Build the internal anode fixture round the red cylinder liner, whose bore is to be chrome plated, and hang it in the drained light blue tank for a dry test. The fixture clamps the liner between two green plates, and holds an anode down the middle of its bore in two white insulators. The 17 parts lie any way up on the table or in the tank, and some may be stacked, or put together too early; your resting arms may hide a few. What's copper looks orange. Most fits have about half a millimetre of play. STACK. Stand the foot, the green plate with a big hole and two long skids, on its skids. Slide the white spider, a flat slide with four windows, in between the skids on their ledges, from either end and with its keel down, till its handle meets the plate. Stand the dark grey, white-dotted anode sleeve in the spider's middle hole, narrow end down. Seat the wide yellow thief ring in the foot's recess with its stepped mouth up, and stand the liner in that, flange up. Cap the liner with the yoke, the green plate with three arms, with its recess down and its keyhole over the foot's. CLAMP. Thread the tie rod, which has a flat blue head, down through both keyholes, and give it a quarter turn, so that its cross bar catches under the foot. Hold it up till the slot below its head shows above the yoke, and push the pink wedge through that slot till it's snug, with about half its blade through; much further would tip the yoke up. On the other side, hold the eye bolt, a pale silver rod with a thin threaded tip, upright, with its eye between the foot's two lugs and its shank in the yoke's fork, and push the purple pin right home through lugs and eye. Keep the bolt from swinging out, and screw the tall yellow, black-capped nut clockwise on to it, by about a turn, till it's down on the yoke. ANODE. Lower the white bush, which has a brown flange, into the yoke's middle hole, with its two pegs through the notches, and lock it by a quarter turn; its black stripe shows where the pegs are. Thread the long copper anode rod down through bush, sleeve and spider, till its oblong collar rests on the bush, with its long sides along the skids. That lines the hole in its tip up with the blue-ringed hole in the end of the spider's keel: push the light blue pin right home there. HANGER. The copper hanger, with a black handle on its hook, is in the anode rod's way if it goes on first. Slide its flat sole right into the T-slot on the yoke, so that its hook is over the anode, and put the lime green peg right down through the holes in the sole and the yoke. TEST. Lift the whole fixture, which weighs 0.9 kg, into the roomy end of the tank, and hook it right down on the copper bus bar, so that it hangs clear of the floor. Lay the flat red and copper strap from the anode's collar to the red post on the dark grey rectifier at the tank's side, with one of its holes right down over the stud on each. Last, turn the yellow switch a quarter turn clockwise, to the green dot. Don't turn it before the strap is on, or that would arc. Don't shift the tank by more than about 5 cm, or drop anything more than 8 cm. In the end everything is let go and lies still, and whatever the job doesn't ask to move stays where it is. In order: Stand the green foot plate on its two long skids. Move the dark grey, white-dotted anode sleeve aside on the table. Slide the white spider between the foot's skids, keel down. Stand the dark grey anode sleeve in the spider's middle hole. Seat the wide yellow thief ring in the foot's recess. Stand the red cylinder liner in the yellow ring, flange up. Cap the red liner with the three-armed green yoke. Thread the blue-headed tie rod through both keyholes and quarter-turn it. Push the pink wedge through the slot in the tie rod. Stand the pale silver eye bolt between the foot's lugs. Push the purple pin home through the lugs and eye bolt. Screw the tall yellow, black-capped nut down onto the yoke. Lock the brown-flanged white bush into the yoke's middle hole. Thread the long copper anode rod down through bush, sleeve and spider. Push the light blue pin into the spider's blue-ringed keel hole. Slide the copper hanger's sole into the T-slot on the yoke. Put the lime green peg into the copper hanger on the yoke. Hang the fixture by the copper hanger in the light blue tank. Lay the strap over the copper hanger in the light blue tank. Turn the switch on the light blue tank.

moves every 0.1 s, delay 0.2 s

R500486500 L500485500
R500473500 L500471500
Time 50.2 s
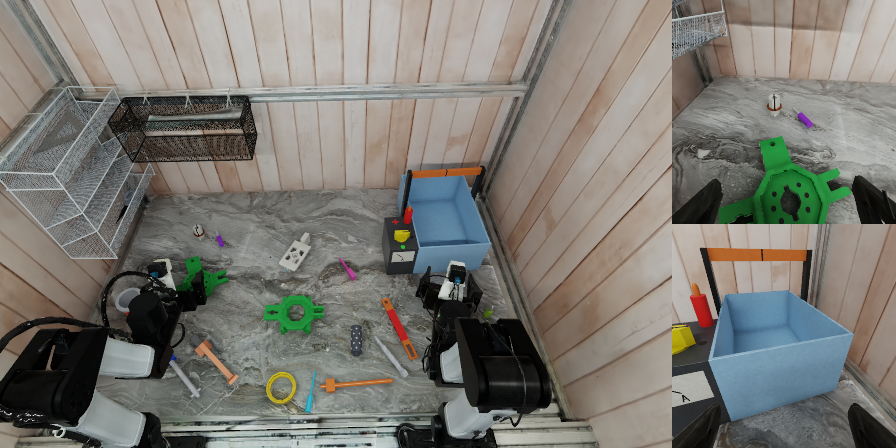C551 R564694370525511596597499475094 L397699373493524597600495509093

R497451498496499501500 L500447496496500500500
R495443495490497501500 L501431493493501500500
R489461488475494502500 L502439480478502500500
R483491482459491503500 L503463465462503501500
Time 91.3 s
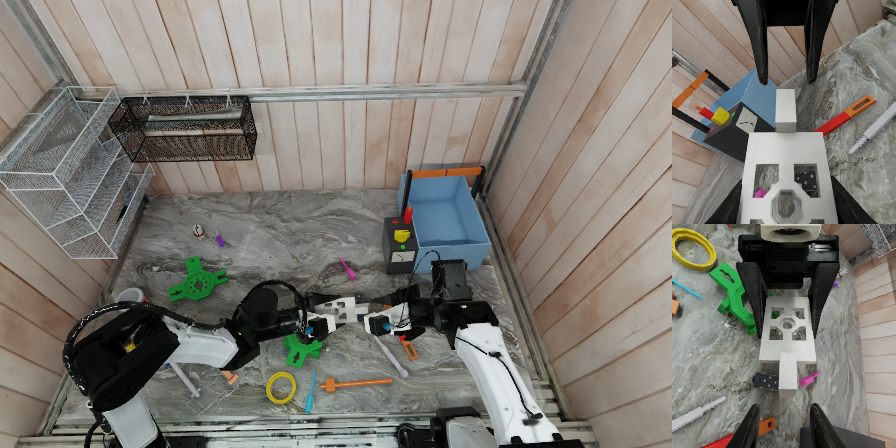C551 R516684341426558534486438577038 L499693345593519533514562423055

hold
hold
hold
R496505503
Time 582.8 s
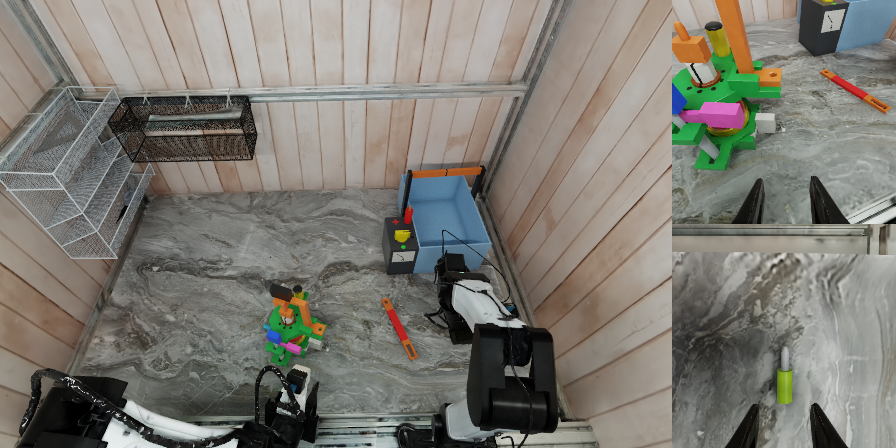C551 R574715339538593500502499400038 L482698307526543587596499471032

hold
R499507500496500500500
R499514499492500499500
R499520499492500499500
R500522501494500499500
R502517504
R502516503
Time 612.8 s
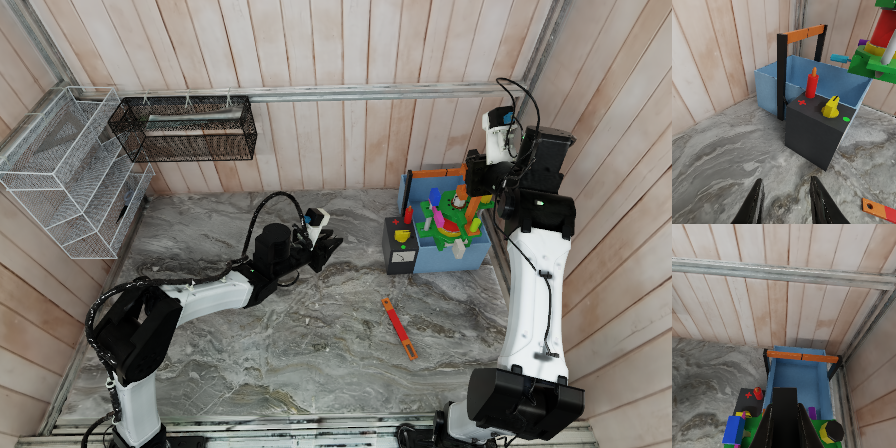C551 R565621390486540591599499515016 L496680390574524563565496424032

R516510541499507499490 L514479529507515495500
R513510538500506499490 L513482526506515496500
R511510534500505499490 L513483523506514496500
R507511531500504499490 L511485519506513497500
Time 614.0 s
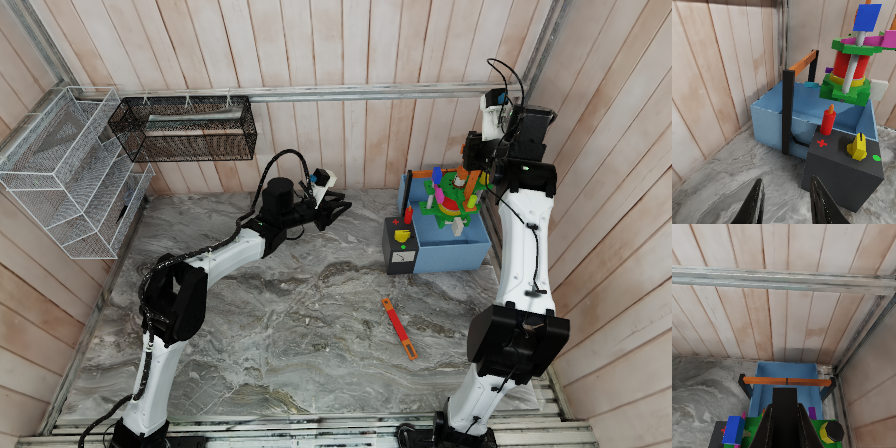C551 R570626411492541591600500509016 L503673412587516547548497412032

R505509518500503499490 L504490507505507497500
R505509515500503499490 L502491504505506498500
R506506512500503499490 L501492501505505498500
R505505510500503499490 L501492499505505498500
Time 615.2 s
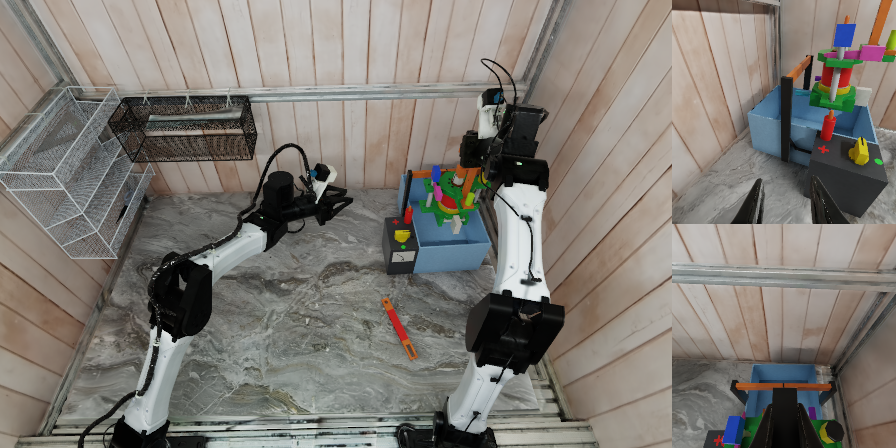C551 R571629415494543590600500507016 L504672415590514541542498409032

R499495501
R499495501
R499495501 L500502501
R500495501 L500502501
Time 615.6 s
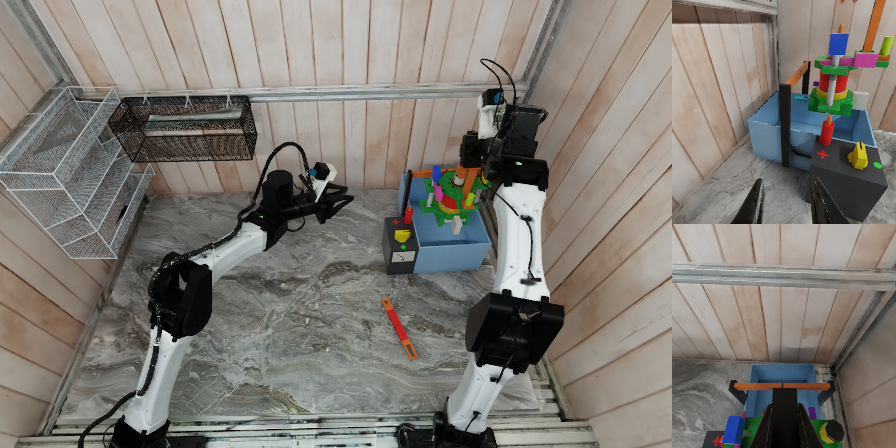C551 R571629415495543590600499506016 L504670415591511541541500409032

R500495501 L499502501
R500495501 L499502501
R500495501
R500495501
R500495501
R500495501
R500501502503499499490
R500507504504499499490
R500516505504499499490
R499523503504498499490
R498521499504498499490
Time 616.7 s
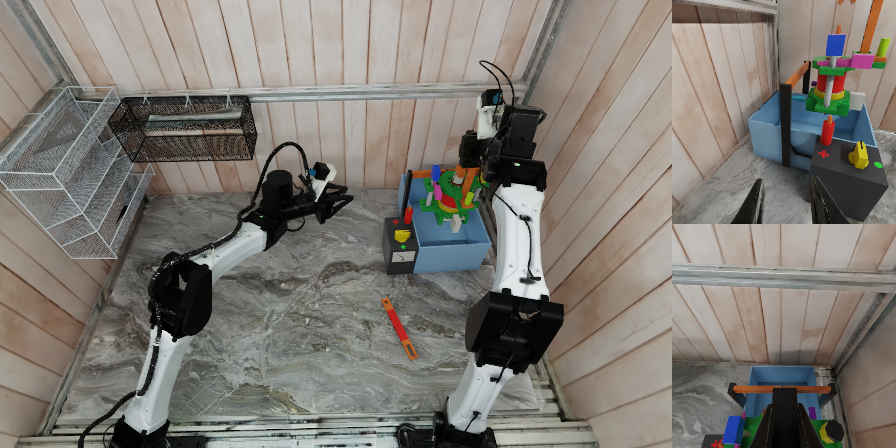C551 R571631417495542591600499506016 L504670415591511541541500409032

R497513496505498499490
R497503495508498499490
R497496494510498498490
R497495495510498498490
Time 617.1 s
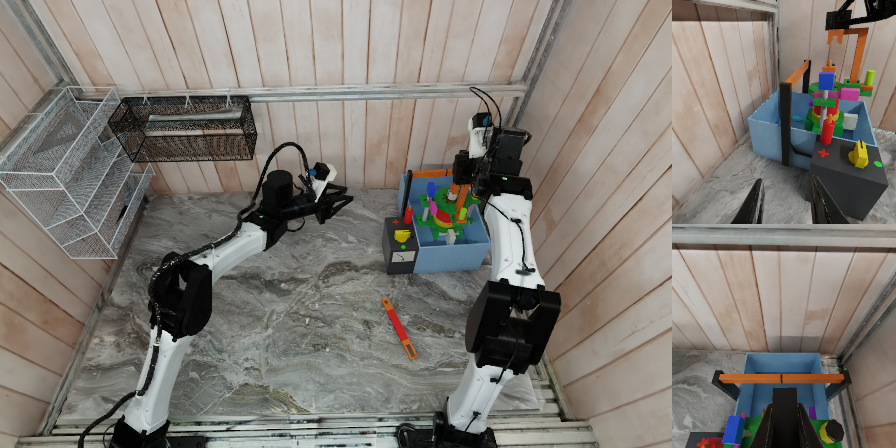C551 R571647419494547588600501506016 L504670415590512541541500409032

R497498497509498498490
R497502501508498499490
R496505504507499499490
R496503509506499499490
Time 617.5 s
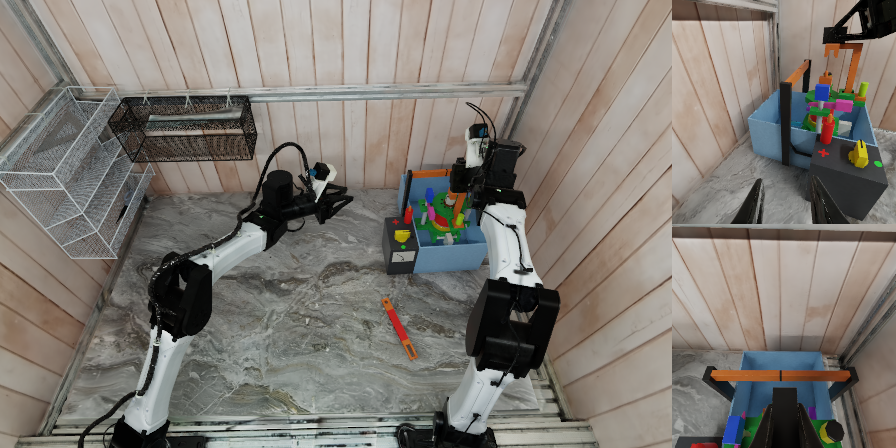C551 R571653420494544590600500506016 L504670415590512541541500409032

R496502513505499499490
R497503515504499499490
R499506517
R501507517
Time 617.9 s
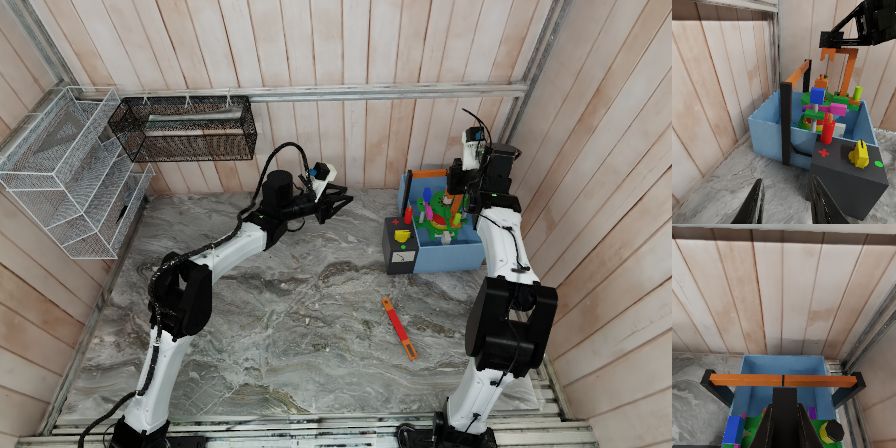C551 R570654422494540591600499507016 L504670415590512541541500409032

R502502515
R501496513
R501492513503501499490
R501491513
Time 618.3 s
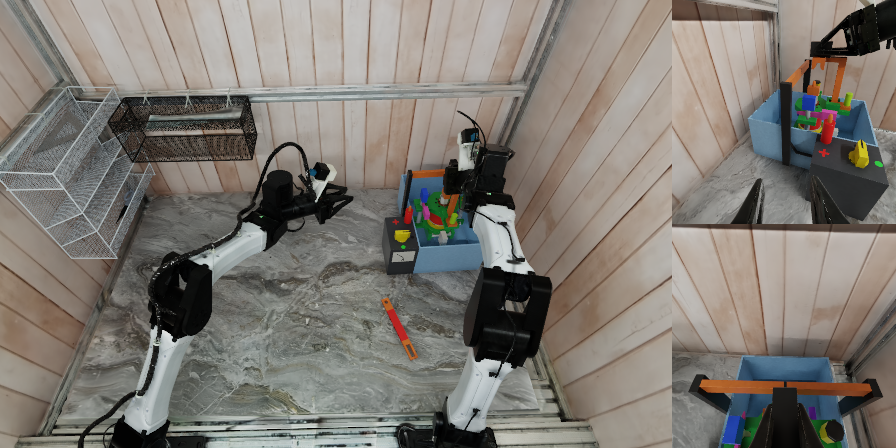C551 R569658426493542591600499508016 L504670415590512541541500409032

R501494513
R502497509
R502500505
R502501503
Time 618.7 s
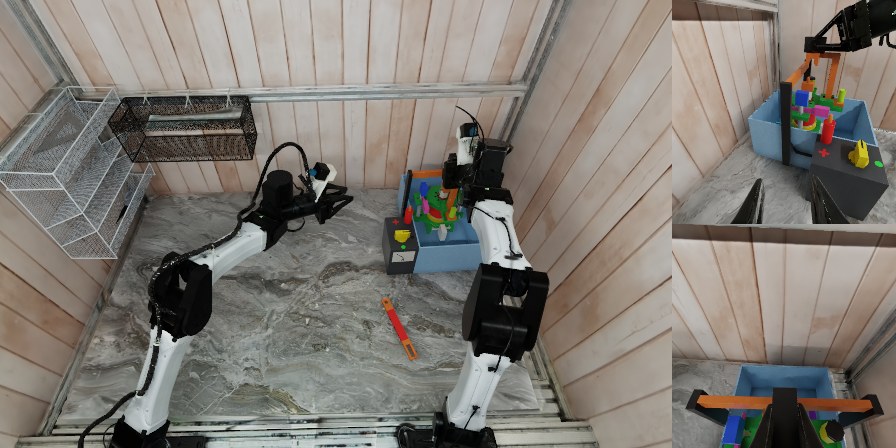C551 R569656429493539592600498508016 L504670415590512541541500409032

R502500502
R502500502
R502500502
R502500502
R501500502
hold
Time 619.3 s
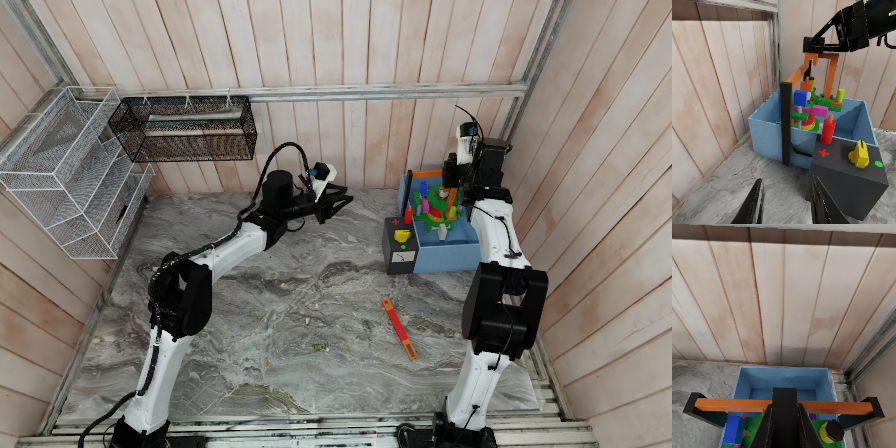C551 R569656429494540592600498508016 L504670415590512541541500409032

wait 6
R499501502500499501490
R499502504499499501490
R499503506
R498504507498499501490
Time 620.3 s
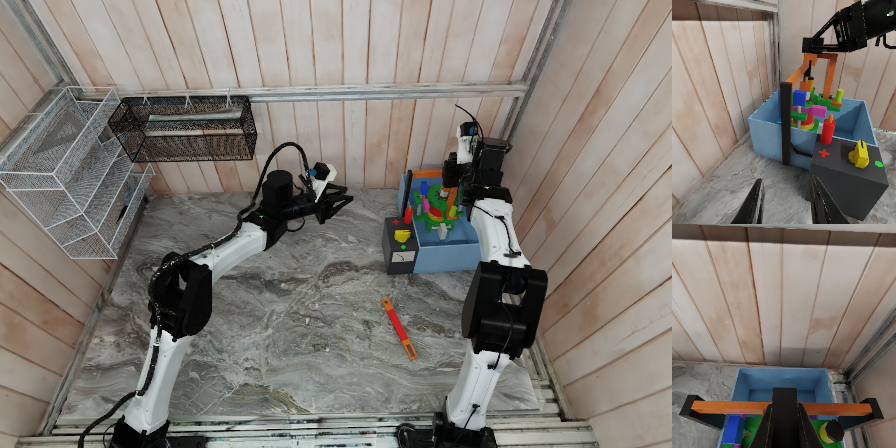C551 R570656430494539592600498507016 L504670415590512541541500409032

R497505506497499501490
R496506506497499501490
R497506506497499501490
R497504506
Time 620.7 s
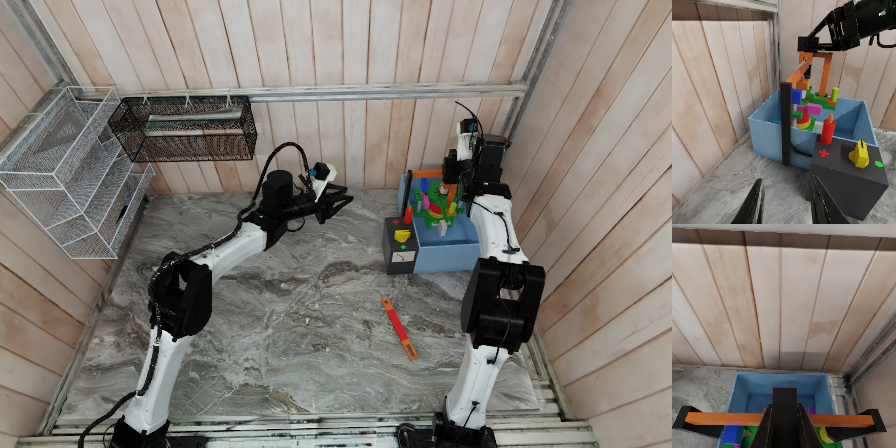C551 R570656433494540592600498507016 L504670415590512541541500409032

R498504506
R499504505
R499505503497500501490
R499505501497500501490
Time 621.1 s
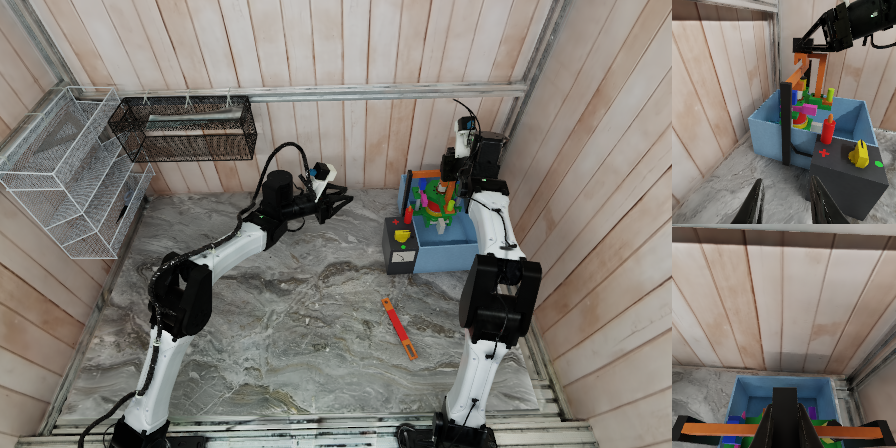C551 R569656435493540591600499508016 L504670415590512541541500409032

R499505498
R499505498
R499505498
R499505498
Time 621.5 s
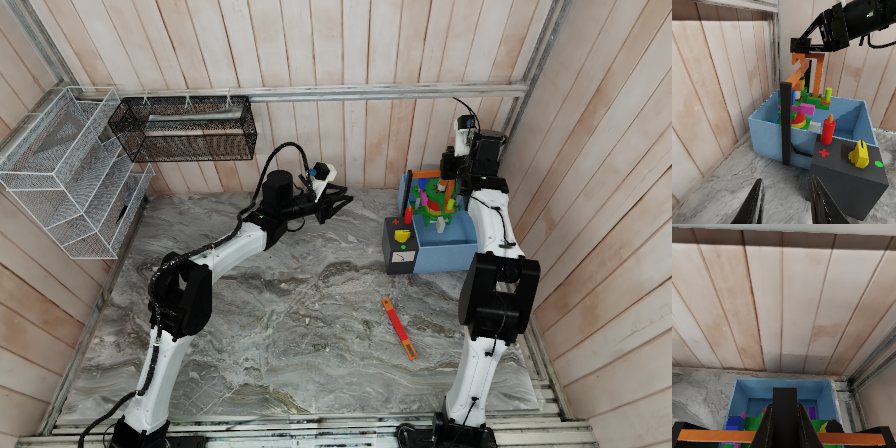C551 R569657436493540591600499508016 L504670415590512541541500409032

R499504498
R499503498
hold
hold
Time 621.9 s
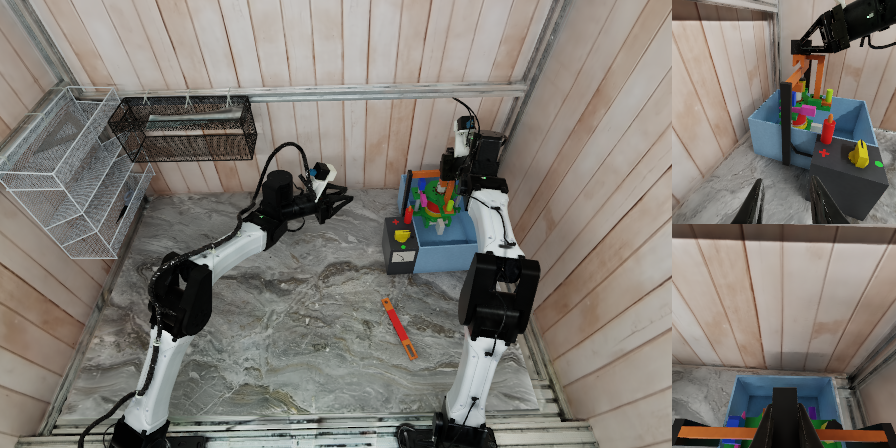C551 R569658436493542591600499508016 L504670415590512541541500409032

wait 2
R500502500
R500504500
R500507500499501500490
R500509500
R500511500
R500513500
R500515500
